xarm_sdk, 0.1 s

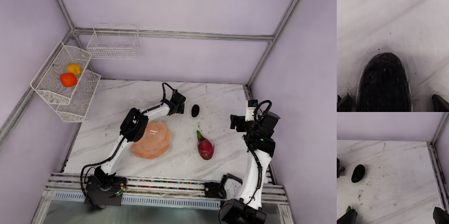R 286 -349 273, 85 7 -51, 8 -100 0, 88. L 507 -25 16, 61 -3 -79, -7 -100 -2, 90. Camera -182 -20 975, 56 2 -83, 5 -100 1
right.set_servo_cartesian([285.7, -349.1, 272.7, -179.6, -59.0, 4.2])
right.set_gripper_position(811)
left.set_servo_cartesian([506.9, -24.8, 15.6, -178.5, -37.9, -5.2])
left.set_gripper_position(825)

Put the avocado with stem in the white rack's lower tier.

right.set_gripper_position(816)
left.set_servo_cartesian([514.1, -22.2, 20.5, -179.6, -38.9, -4.2])
left.set_gripper_position(734)
